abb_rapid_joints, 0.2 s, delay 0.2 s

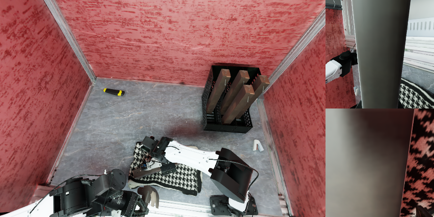R joints 60 113 79 -57 2 -47, 184 -7 43, 3 -6 -100, 96 29 1, 71. L joints -69 41 43 -50 32 112, -10 78 213, -29 -72 -63, 11 63 -77, 28. Camera 6 5 853, 52 0 -85, -1 -100 -1
T_ROB_R: MoveAbsJ [59.6,112.7,78.7,-57.1,2.1,-47.5], vmax, fine, tool0;
T_ROB_R: g_MoveTo 71.0;
T_ROB_L: MoveAbsJ [-68.8,40.8,43.1,-49.9,32.3,112.4], vmax, fine, tool0;
T_ROB_L: g_MoveTo 27.8;

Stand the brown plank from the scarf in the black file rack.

T_ROB_R: MoveAbsJ [59.8,112.5,79.4,-57.0,-0.8,-47.6], vmax, fine, tool0;
T_ROB_R: g_MoveTo 72.1;
T_ROB_L: g_MoveTo 0.0;
